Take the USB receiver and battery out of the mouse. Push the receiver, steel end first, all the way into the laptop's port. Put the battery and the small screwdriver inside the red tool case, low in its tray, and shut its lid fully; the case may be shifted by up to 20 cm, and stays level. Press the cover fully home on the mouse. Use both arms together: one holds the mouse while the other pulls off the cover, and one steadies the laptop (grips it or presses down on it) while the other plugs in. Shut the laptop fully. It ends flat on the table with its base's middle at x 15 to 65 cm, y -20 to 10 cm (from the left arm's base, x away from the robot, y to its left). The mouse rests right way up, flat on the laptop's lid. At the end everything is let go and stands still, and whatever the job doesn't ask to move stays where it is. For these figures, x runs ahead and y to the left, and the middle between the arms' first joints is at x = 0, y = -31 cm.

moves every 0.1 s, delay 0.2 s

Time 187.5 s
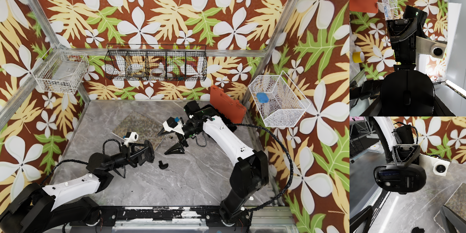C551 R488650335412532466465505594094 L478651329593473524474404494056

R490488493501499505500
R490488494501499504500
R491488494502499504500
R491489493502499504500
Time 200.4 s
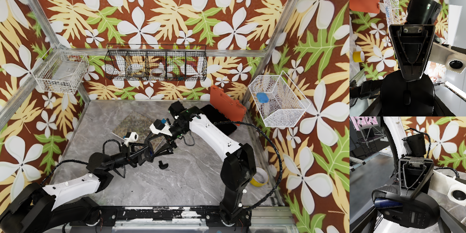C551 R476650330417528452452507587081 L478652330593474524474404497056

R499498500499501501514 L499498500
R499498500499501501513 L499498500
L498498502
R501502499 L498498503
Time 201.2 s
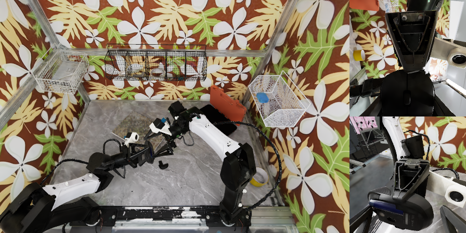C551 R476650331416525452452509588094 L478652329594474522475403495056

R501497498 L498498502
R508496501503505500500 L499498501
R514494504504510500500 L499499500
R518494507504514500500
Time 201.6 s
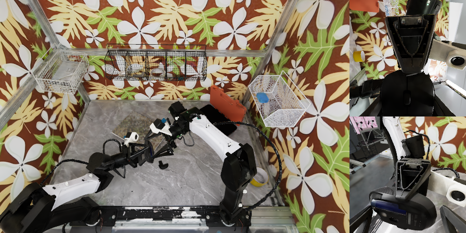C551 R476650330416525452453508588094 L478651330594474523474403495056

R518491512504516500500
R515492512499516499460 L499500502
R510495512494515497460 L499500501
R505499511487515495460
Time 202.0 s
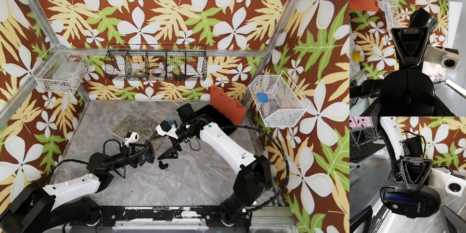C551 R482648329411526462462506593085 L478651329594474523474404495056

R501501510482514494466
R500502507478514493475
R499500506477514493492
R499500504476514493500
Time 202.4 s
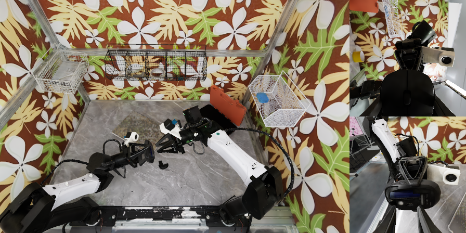C551 R484647328408525470474519595026 L478651329594473523474404495056

R499499504476514493500
R498499503476513494500
R498499503476513494500
R498500503476513494500
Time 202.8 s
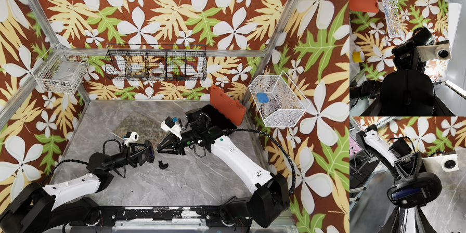C551 R485647328407525475488544589022 L478651329593473524474404495056

R498499502476513494500
R497499502476513494500
R497499502476513493500
R498499503476513493500
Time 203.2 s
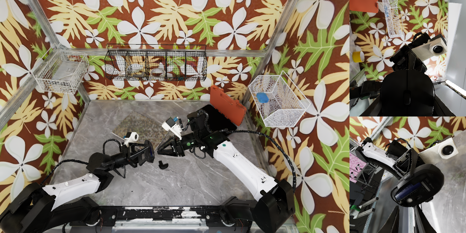C551 R486647326406525478500566575022 L478651329593473524474404495056

R498500503476514493500
R499501502476514494500
R498501502477514494500
R498499503477514494500
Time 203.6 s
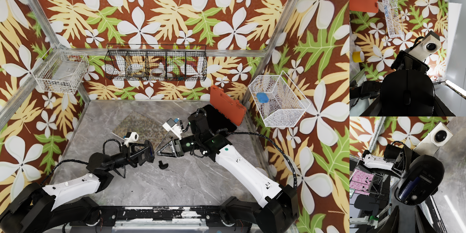C551 R486648324406527481513583555022 L478651329593473524474404495056

R498499504477514494500
R498500504477514494500
R498502503477514493500
R495503503482511495500
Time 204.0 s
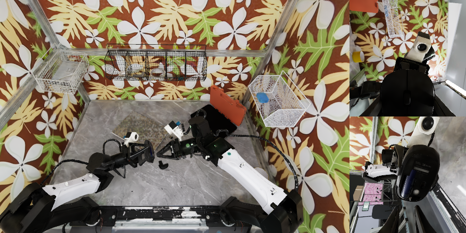C551 R486647322405529485523592531022 L478651329593473524474404495056

R493504504488509496500
R493505505493507497500
R494502508498505498500
R495500509501504500500
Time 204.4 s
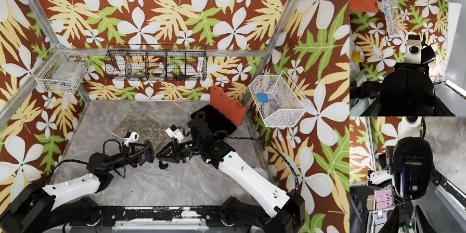C551 R486648320406531486530595510022 L478651329593473523474404495056

R496499510503503500500
R496499509503503501500
R496498509504503501500
R496498509504503501500
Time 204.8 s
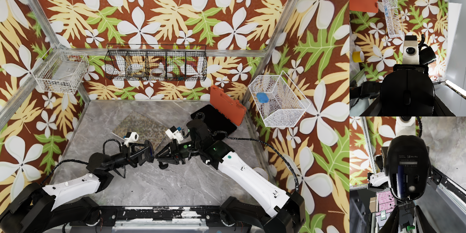C551 R485649320406532487531595506022 L478651329593473523474404495056

R497499508504502501500
R498500506
R498501504
R499501502
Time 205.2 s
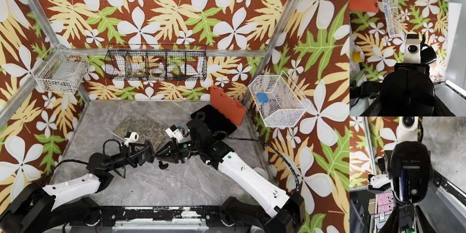C551 R485648321406531489531595508022 L478651329594473523474404495056

hold
hold
hold
R498501498
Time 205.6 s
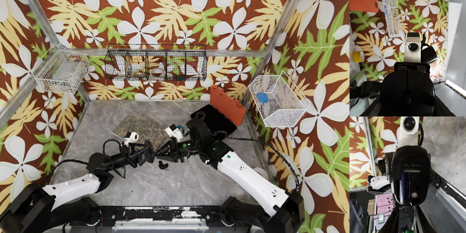C551 R484648322406531490531595509022 L478651329594473523474404495056

R495501497
R493501496
R492501497
R495502499
R497501500
hold
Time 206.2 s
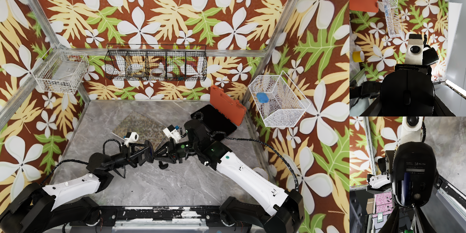C551 R482648320406531489530595511022 L478651329594473523474404495056

hold
hold
R497502499
R495502498
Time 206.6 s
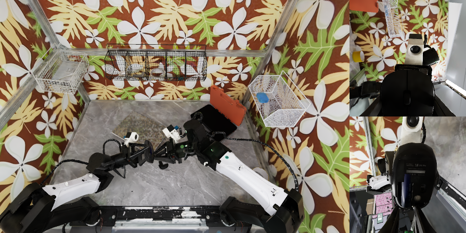C551 R482649321406531490530595510022 L478651329594473523474404495056

R494503498
R494503499
R496502500
R497501500
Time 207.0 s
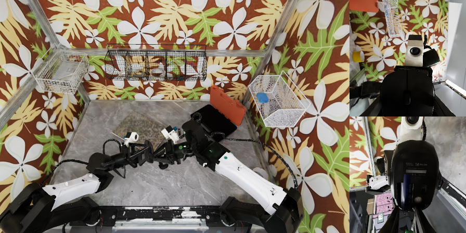C551 R480649320406532490531595510022 L478651329594473523474404495056

hold
hold
hold
hold
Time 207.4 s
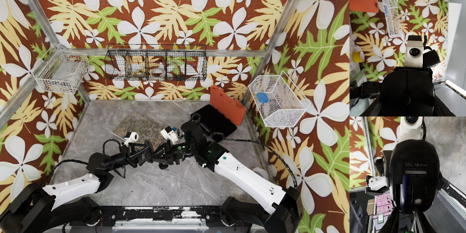C551 R480649320406532490531595509022 L478651329593473524474404495056

hold
R499500500500500500494
R499500500500500500494
R500501501500500499490
R500502501499500499491
R500502500499500499492
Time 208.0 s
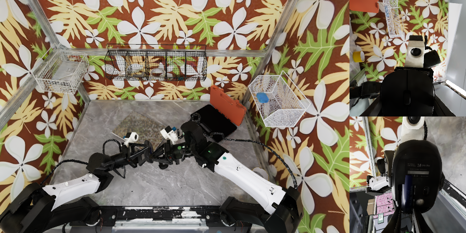C551 R479649320405531490530595510015 L478651329594474524474404495056

R500502500499500499493
R500502500499500499495
R500502500499500499504
hold
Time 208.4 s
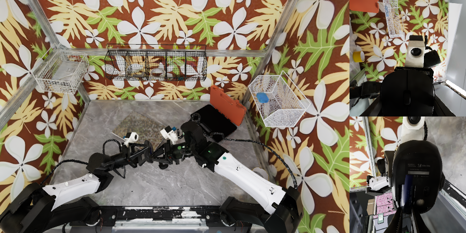C551 R479649320405531490530595510013 L478651329594474524474404495056

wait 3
R502501501
R504500501
R506500501
R507499501
R506499500
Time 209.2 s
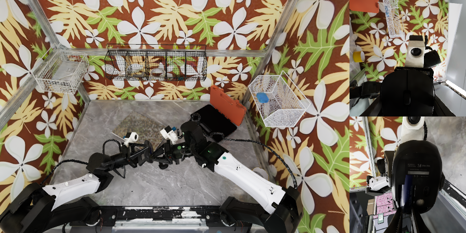C551 R479649320405531490530595509013 L478652329594474524474404495056

R506499500 L499498501
R506498500 L499498501
R505498500 L500498500
R505498500 L500498500
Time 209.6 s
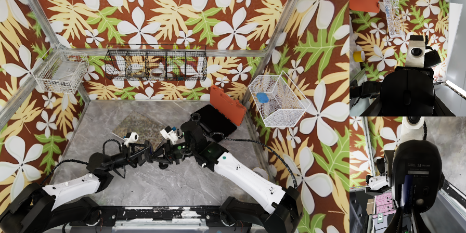C551 R479649320406531490530595510013 L478652329594474524474403496056

R505498500 L500498500
R504499500 L499498501
R503499500 L500498500
L500498500
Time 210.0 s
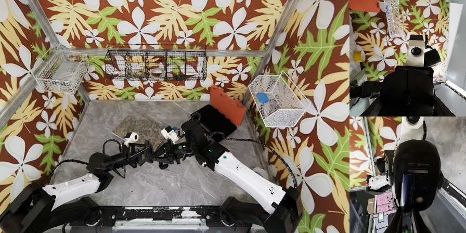C551 R480649320406532489531595509013 L478652329594474524475403496056

L500497500
L499498501
L500498500
L500498500
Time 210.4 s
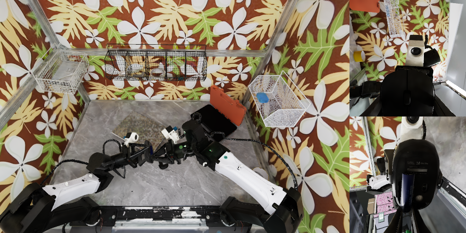C551 R481649320406532489531595509013 L478652329594474524474403496056

L500498500
L500498500
L500498500
L500498500
L499498501
hold
R501499501
R503498501
R507497502
R511496503
R516494504
R517491502 L501504500
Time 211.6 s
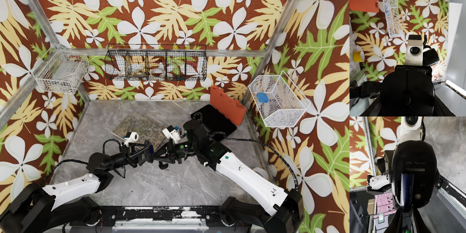C551 R482649321406532490531595508013 L478651329593473523474404494056

R520486504503496503500 L501510501496500503490
R521484506505494505500 L501512501496500503490
R522488513506494505500 L501511501496500503490
R522494519506493504500 L501511501496500503490
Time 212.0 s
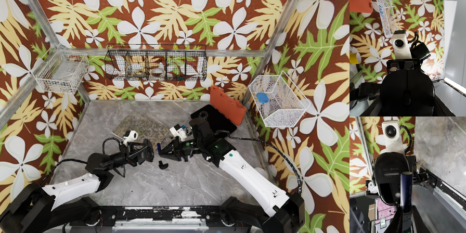C551 R489650325407536494535593503013 L478648329593470522472405491056

R520502524508494501500 L501510501496500503490
R518507527510494498500 L501508500497500502490
R511504516510494499500 L500506500
R510505518514495497500 L500503500
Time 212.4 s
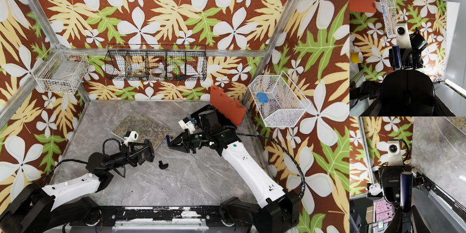C551 R498651335407537497537593505013 L478650330593473523473404494056

R511508522516497495500
R510507525516498494500
R511511531518500492500
R512513534519501490500
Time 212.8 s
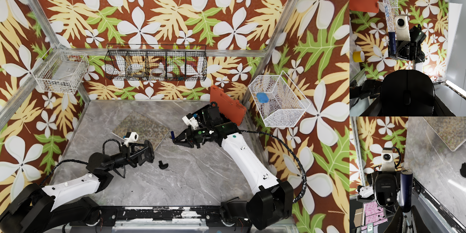C551 R502654342410543500543589514013 L478651329594474524474404495056

R511511532518501491500
R513512535518501490500
R515513537519501489500
R513511534518500490500
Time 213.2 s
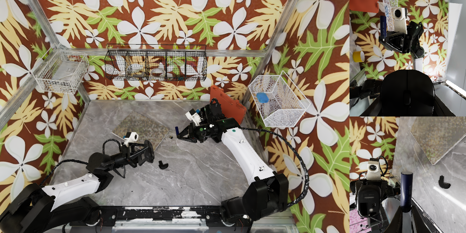C551 R507660351415552509553582523013 L478651329594474524474404495056

R516512535518500489500
R518512537519499488500
R517509536518499489500
R520510536517498487500
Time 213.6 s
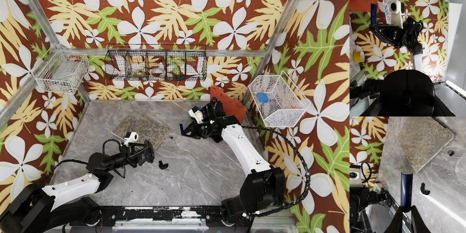C551 R513665359423561518563571530013 L478651329594474524474404495056

R522511536517497486500
R521510534516497486500
R524514532514497485500
R526515532514496484500
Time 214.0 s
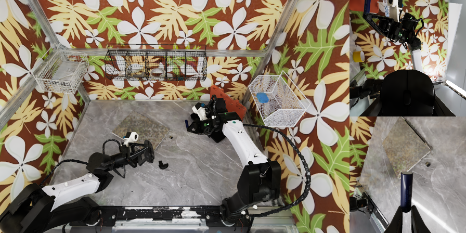C551 R520670368432569526573557537013 L478651329594474524474404495056

R525513531513496485500
R527514531513496484500
R528514531512496483500
R526512530512496484500
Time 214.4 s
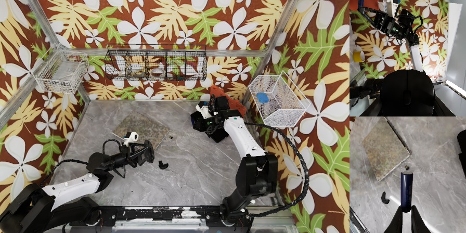C551 R529675376444576532581541542013 L478651330594474524474404495056

R529512531511495483500
R532513530510494482500
R530512528509494484500
R533514525508494483500
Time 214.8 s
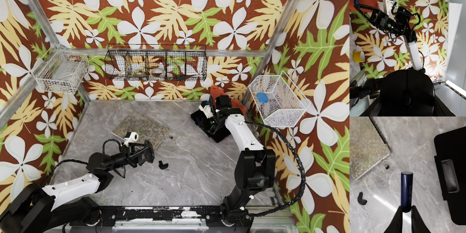C551 R538681382457583536585524546013 L478651330594474524474404495056

R534515523506493482500
R532512523506493483500
R534513523505493482500
R536515520504493481500
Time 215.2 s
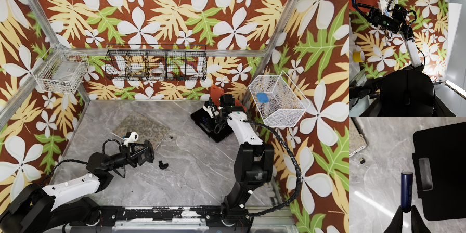C551 R549686387471588538586507550013 L478651329594474524474404495056

R534514519504493482500
R535517520503493482500
R536519523503493481500
R528515522503494485500
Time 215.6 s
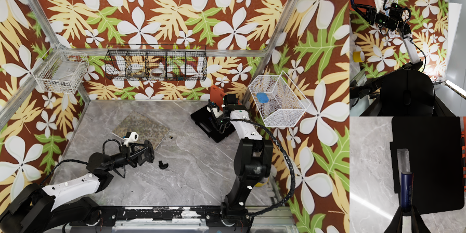C551 R561691391485592538584491554013 L478651329594474524474404495056

R522519521502496486500
R517522521500496487500
R510527521499498489500
R504531520497499491500
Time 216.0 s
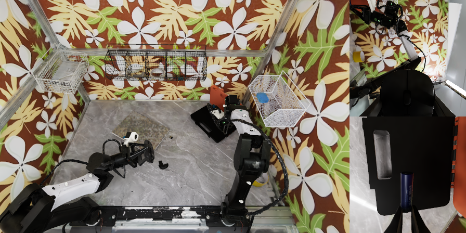C551 R570697393499594535580480557013 L478651329594474524474404495056

R500522515499499494500
R496518514500499496500
R494515514501499497500
R494514513
